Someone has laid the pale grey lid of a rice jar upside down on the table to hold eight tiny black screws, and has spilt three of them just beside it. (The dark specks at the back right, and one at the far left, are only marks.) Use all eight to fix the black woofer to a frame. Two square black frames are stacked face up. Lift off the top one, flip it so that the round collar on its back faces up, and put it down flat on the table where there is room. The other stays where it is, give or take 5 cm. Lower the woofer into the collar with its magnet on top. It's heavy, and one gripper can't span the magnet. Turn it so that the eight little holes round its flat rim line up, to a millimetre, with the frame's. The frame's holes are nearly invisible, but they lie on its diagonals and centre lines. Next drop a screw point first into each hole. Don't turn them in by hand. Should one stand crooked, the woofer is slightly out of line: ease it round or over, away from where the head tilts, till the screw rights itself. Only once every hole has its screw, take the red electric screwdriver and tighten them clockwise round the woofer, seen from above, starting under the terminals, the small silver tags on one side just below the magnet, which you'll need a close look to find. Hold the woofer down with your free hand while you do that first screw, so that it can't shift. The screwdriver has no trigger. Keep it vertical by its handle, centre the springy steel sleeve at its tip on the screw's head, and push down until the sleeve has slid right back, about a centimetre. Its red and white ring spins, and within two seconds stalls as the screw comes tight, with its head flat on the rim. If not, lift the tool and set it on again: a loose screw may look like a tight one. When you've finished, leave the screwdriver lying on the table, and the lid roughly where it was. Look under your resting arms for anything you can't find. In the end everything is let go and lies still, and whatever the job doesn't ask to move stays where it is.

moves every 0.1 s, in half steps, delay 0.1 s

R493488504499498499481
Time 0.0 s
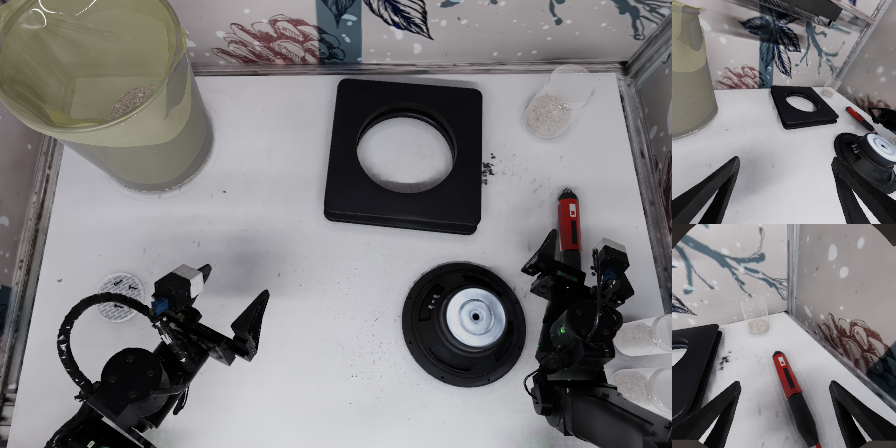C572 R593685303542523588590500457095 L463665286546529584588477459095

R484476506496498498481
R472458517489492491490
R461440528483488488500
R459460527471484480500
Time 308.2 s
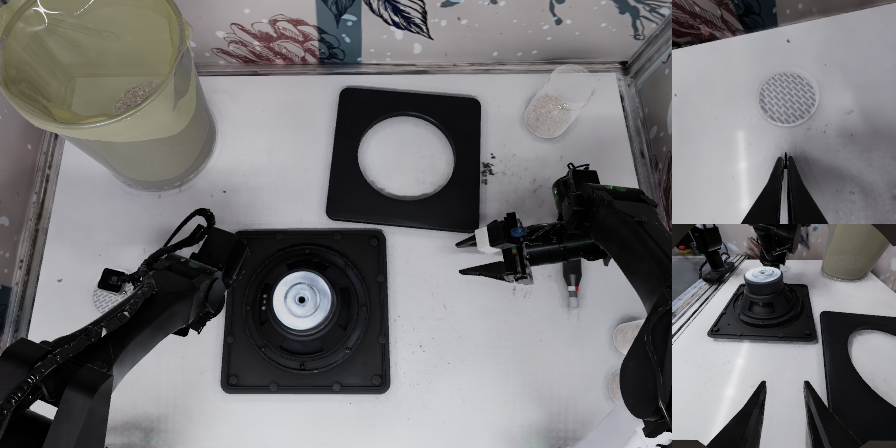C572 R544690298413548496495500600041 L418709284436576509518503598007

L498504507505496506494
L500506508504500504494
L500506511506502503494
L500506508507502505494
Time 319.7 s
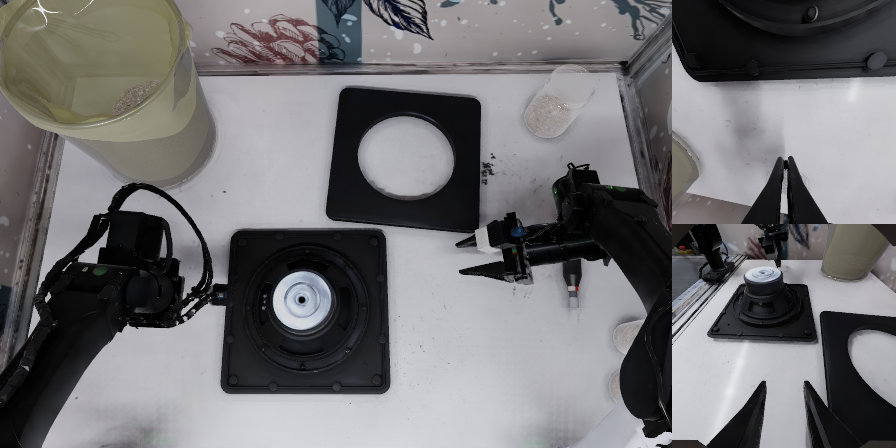C572 R544690298413548496495500600040 L432702287506598517500517401007

L564462534521486443494
L564462534519486441494
L565460532515488440494
L568458535514490438494
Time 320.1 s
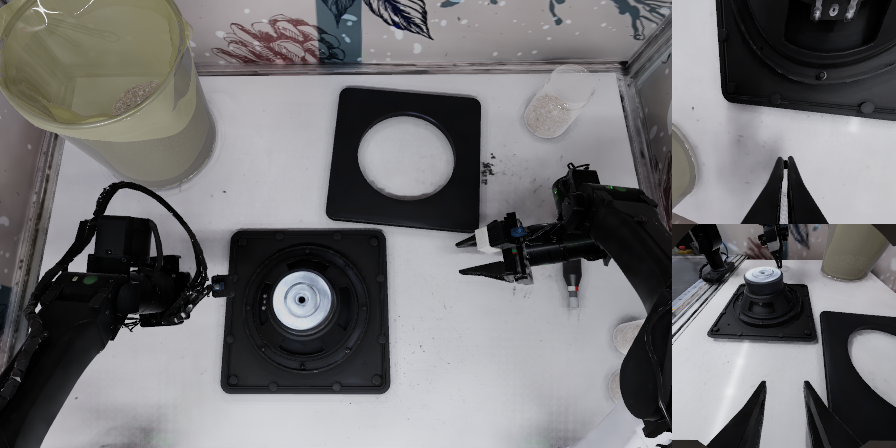C572 R544690298413548496495500600040 L438700289525594522510520402007

L568460535511494438494
L568464532507496439494
L568470532501498439494
L565476529498500439494
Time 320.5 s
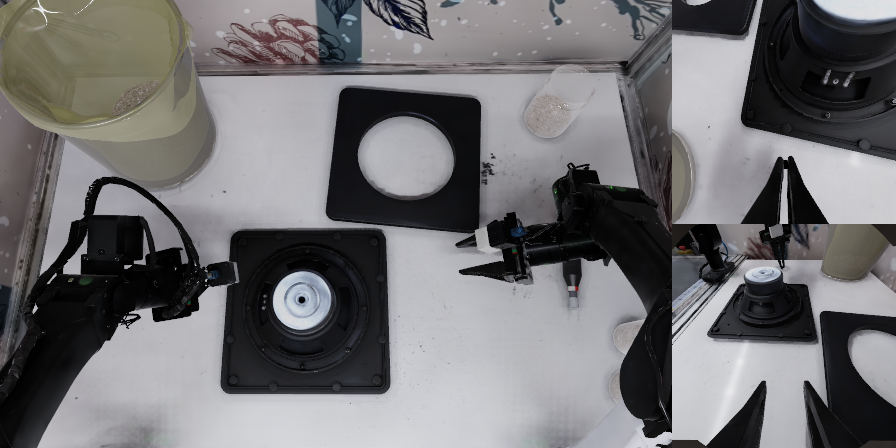C572 R544690298413548496495500600040 L448697292550583525519518403007

L564478528495500439494
L563474529495502439494
L561478531493504439494
L554480532492506442494
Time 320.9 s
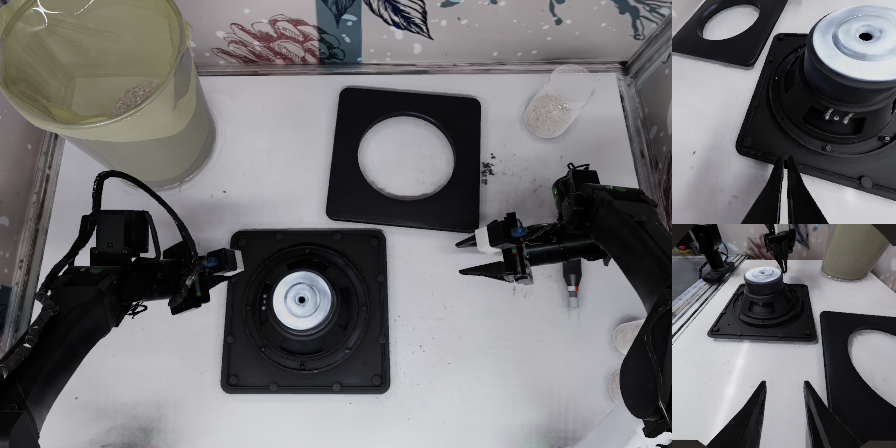C572 R544690298413548496495500600040 L456699294570569520522506403007

L540476531496504455494
L528474531504502466494
L521474529508502476494
L517482525508502482494
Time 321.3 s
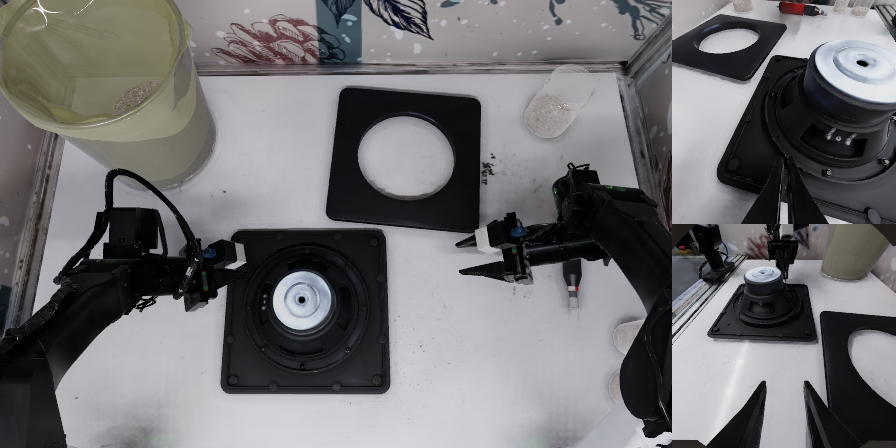C572 R544690298413548496495500600040 L460700295579559516522497402007

L515492519505502485494
L514494515505502485494
L514496512503502486494
L514500509503502486494
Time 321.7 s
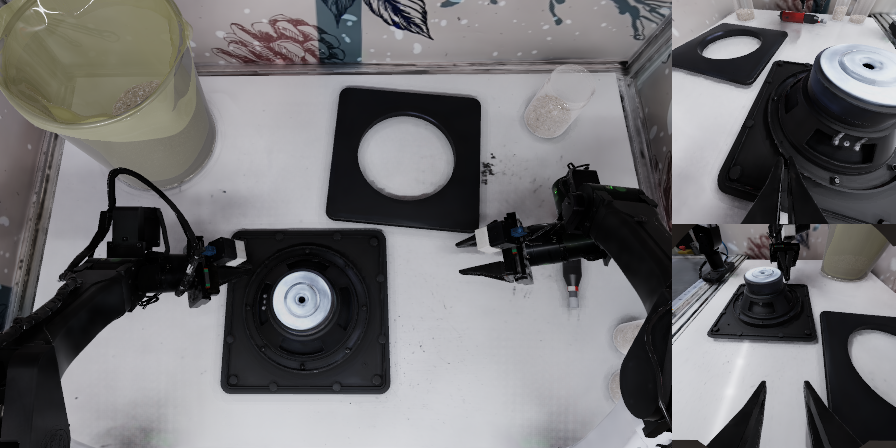C572 R544690298413548496495500600040 L461702297582555516521498402007

L511496509502500487494
L511490509502500490494
L509486510502500490494
L508484509503502492494
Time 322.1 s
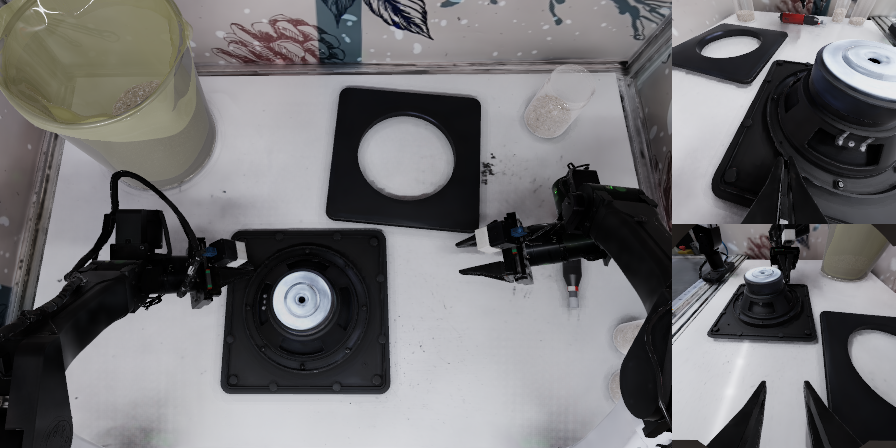C572 R544690298413548496495500600040 L461703297582554517522497402007

L510484507503502492494
L510486507503502492494
L507486507502502493494
L504490507
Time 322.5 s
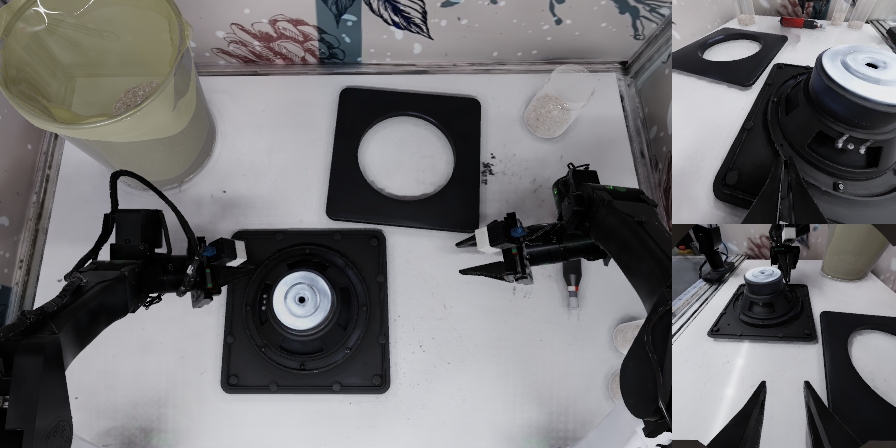C572 R544690298413548496495500600040 L462702297584552517521497402007

L504492507
L503494506
L500498503
hold
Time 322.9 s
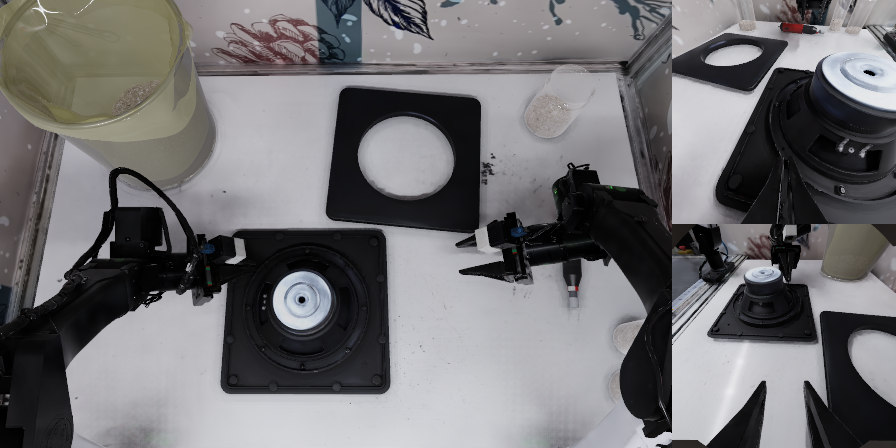C572 R544690298413548496495500600040 L462701298585551517521497402007

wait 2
L506500503
L511500509
L514500509
L518502508
L518502508
